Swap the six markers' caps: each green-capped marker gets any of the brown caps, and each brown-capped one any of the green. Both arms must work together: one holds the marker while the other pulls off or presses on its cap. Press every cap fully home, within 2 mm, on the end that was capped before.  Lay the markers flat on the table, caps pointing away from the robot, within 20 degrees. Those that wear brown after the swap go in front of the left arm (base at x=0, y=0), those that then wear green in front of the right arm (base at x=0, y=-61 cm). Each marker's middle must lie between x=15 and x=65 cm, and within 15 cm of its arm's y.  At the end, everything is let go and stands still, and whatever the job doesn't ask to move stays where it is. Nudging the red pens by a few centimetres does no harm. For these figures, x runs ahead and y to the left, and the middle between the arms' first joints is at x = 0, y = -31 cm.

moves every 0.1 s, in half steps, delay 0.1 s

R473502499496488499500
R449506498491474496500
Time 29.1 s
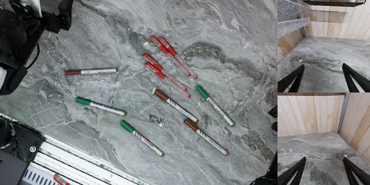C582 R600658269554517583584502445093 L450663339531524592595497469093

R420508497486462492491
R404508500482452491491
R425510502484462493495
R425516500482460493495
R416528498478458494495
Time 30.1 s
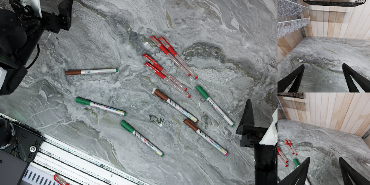C582 R569659268508529595599489495070 L450663339531524592595497469093

R426524494478460494494
R420516497480458492494
R404504498482450491492
R398500497484448491495
R430502497486462492500
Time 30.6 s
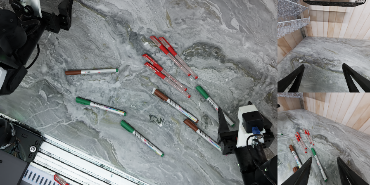C582 R553664267484542590596486523060 L450663339531524592595497469093

R430506495486462492495
R424504494484458493495
R435500498489466494500
R430500497489462494494
R423504492486460492494
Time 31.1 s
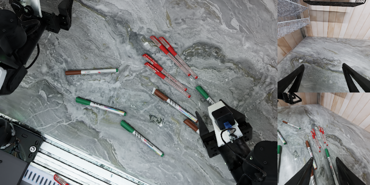C582 R540665266468550580588486544053 L450663339531524592595497469093

R405504494484450493492
R401502492482448493495
R431500493487462494500
R431502489487462494495
R424504486487458494495
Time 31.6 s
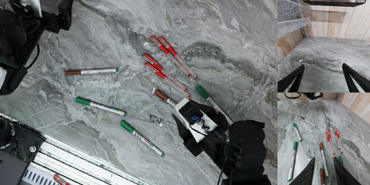C582 R525667266451559564573487567043 L450663339531524592595497469093

R437502490489464496500
R431500491487462496495
R424500488485458495495
R404502486482450493492
R405504483483448495494
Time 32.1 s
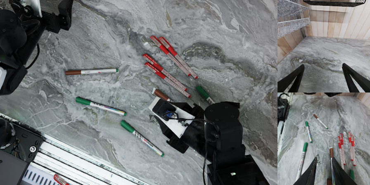C582 R510668266440566545554491584034 L450663339531524592595497469093

R433504480485462497500
R445508480485468497495
R452508481487470498500
R448508485487470498500
R455506486490474500500
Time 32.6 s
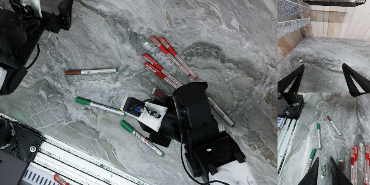C582 R499671265436571528536496593027 L450663339531524592595497469093

R465506486492482502500
R473508487494488501500
R478510492496492503500
R477508496496492503500
R478508500499494504500
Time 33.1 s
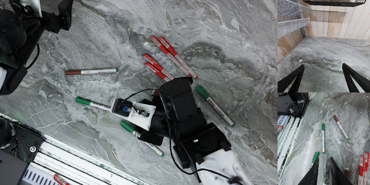C582 R495674264435573522531499595027 L450663339531524592595497469093

R478508500499494504500
R480502502
R484498501
R487496498
R487494498
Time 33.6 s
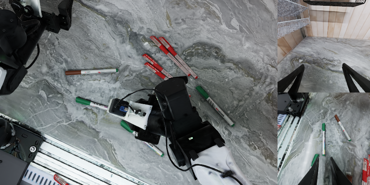C582 R494676264434572522530498596027 L450663339531524592595497469093

R489494496
R489496496
R489496498
R492496500
R496496499
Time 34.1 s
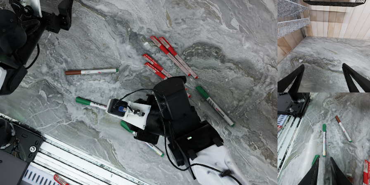C582 R492676264433572521528499596027 L450663339531524592595497469093

R498498498
R499500496
hold
hold
hold
hold
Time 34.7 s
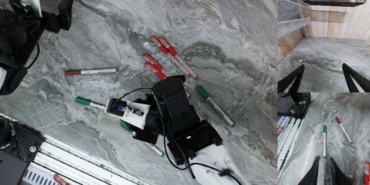C582 R492675264433571520528500596027 L450663339531524592595497469093

R487512507
R472524515500502498500
R463534521
R464532527
R473524530506506499500
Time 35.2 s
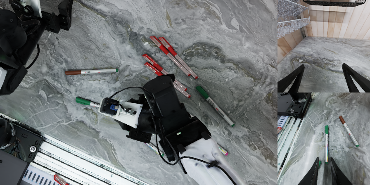C582 R487681264433573516526503596027 L450663339531524592595497469093

R481518530508506498500
R489516527508506498500
R496512521508506498500
R499514518508504498500
R499514516508504498500
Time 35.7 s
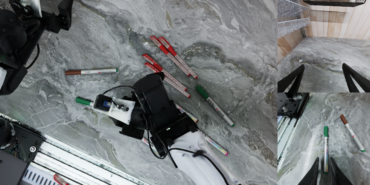C582 R484684266433572517527503596027 L450663339531524592595497469093

R501518514506504499500
R502520512506504497500
R502522510506504497500
R502522508506504497500
R503520507504504497500
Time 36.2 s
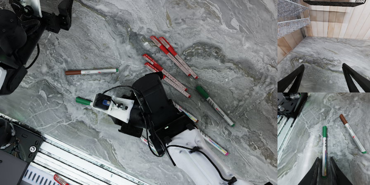C582 R483686267433572518528502596027 L450663339531524592595497469093

R507516505
R507512505
R509512504504504497500
R509512502503504495500
R509512502
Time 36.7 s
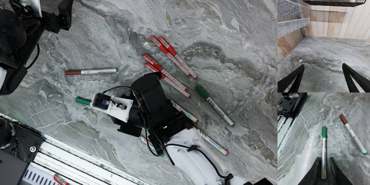C582 R483686268432571519528501596027 L450663339531524592595497469093

R510512500
R508512498
R506508497
R502504498
R502504498
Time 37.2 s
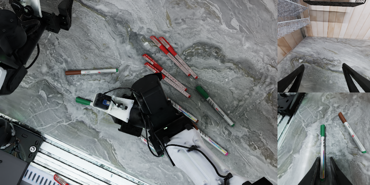C582 R483687268434572521529500596027 L450663339531524592595497469093

R502504498
R502504498
R502504498
R502504498
R502504498
R502504498
R502504498
R502504498
R502504498500500500473 L513500483503514504500
R502504498500500500473 L525502469503530507500
R504504499500500498491 L538502454507544513492
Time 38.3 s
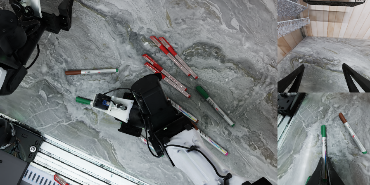C582 R483687268433572521529499596009 L451665337535525590594498465093

R504504499498500498492 L546492451511550514492
R501474506507500503492 L547488450513552514492
R496444511514500508492 L546492451510552512500
R495432515516500509492 L537498458508542511500
R493416518521500512492 L538504452507544513500
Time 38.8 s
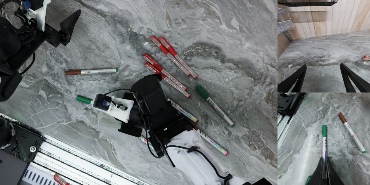C582 R484687268434572522530499595009 L458663329557524579580506440083

R486404521523498516492 L540506445505548515500
R485410519521498516492 L544506441507554517492
R487418517519496515492 L545508438505556517492
R500428508505504517492 L545514436505558517492
R510428500492512522492 L545512436505558517495
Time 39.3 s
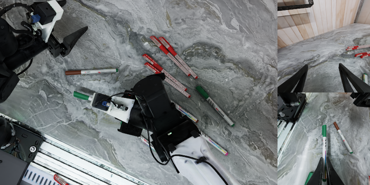C582 R483679269432569526530494595009 L465664319575527560558515420074

R525430491481518526492 L547504438507558517493
R535436483471520532492 L548500440507558517500
R541442478468522533492 L547502438507560515494
R539446472466520533492 L548506434505560515500
R535448471466520535492 L546510430503560516494
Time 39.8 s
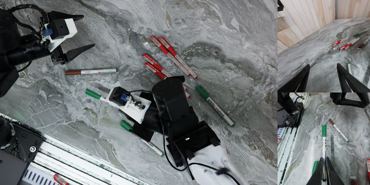C582 R493675266430567525546515588009 L473665310588533535528523407064

R533448471466518535492 L543508429505560515500
R535454471466520535492 L541506429505560515494
R535456471468518535492 L541506429505560515495
R535460469468518537492 L539508427503560516493
R535462471468518537492 L535514426501558516500
